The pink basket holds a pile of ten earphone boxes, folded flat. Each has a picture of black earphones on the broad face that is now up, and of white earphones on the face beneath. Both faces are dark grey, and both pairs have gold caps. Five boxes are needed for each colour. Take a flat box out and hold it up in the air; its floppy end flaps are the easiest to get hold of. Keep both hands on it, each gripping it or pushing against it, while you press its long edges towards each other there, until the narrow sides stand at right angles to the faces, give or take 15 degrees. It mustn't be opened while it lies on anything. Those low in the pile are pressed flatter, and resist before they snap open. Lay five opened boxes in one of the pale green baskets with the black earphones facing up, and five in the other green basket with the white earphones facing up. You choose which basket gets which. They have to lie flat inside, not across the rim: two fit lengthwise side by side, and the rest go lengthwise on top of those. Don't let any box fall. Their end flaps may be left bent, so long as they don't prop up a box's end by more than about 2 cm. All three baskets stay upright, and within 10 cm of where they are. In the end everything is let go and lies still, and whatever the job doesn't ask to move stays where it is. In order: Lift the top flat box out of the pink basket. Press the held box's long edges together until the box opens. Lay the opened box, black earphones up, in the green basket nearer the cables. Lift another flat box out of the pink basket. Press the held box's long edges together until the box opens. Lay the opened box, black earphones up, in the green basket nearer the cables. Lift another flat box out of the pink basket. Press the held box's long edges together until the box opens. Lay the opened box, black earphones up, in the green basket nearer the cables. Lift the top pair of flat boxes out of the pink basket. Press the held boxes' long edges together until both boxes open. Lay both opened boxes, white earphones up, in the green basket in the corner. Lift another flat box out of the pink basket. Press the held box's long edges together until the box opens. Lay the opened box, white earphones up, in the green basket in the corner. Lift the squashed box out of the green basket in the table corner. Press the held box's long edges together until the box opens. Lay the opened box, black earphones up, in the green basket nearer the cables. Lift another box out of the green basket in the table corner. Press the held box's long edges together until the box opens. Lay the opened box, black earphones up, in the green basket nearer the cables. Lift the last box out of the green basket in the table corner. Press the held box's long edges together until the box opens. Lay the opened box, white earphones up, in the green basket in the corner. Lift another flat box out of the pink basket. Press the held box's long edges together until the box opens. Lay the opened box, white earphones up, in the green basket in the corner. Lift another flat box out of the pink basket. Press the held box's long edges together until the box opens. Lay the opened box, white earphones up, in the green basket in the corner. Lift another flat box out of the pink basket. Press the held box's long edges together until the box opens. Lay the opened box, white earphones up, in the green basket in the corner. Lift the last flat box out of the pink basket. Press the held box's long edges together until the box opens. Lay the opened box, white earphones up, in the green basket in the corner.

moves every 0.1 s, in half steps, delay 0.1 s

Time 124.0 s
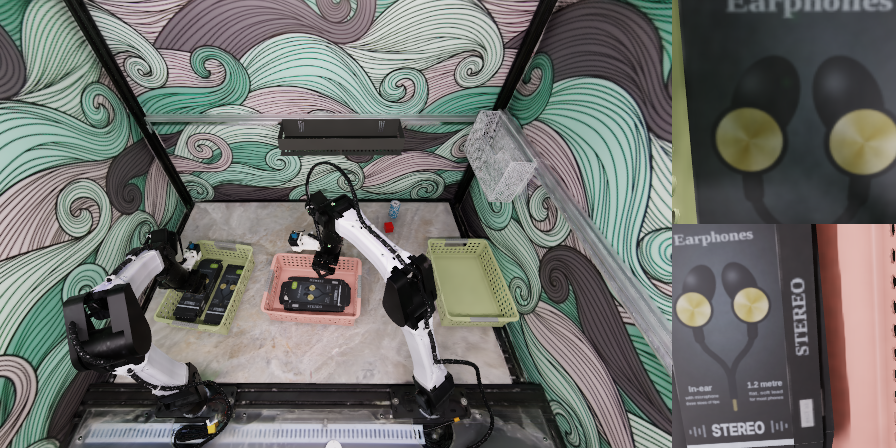C549 R489679372482598504524501597083 L381700363494598518599509487081

R647430570519558506500 L617416540493560496500
R650438555518558505500 L651448540489574494500
R651442549518558505500 L662476537483580493500
R658444537517558502500 L670496523483580493500
R664442529520560502500 L671498517485580494500
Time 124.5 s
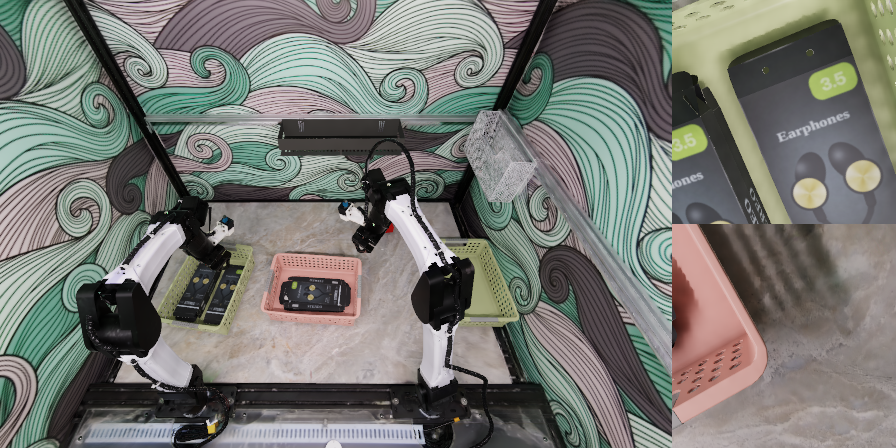C549 R521668385485597519559493581083 L406683377502598520585509449081

R665442516520560502500 L675498501488580493500
R665440504521562500500 L676496492489580494500
R664440492522562501500 L677498474489578494500
R662442484522562498500 L674498462489576494500
R661444470522562498500 L670498445489576494500
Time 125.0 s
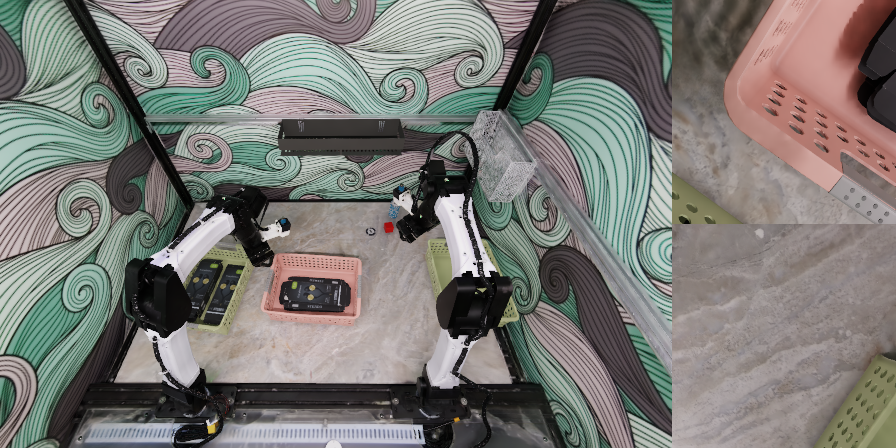C549 R555660386496595532585487551083 L444682379513598513548505412081

R658442462523564496500 L667498434489574494500
R655444446523564496500 L660502417489574496500
R651442437523564495500 L654504407489574496500
R601456458519546495500 L597508428488550498500
R551470482514526496500 L543508455488528500500
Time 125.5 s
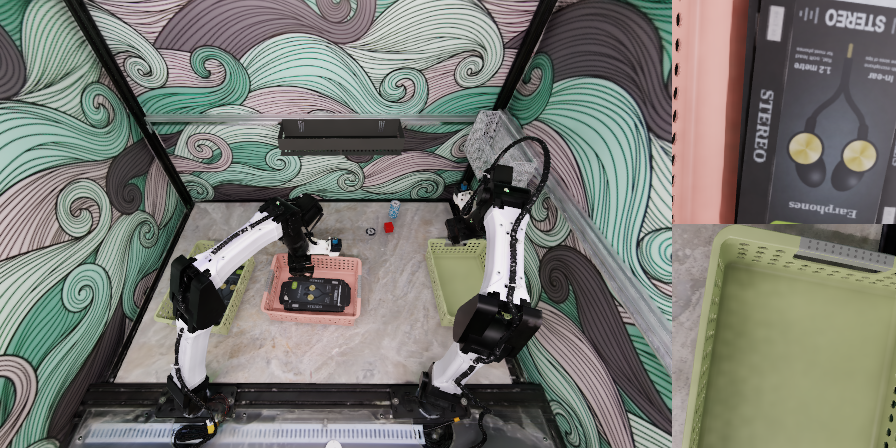C549 R587651375513591539598482511083 L479680367520598504501503400081

R513484505511510497500 L502508480490510501500
R503490511508504498500 L489506494493502501500
R503488511508504498500 L494508494493502501500
R503486511508504498500 L497508494493502501500
R504486509508504498500 L497508494
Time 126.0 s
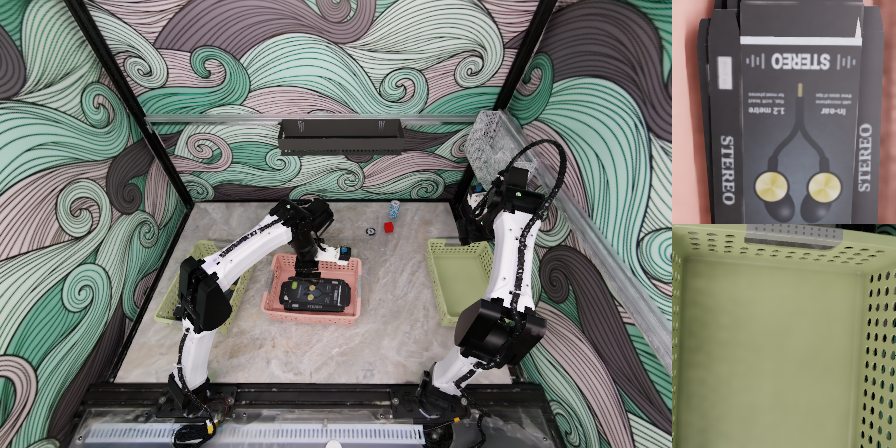C549 R591650373516590539598481503083 L482680363519598500493501400081

R503488506507502499500 L499506497
R503490504
R500492500
R500494500
R499496497
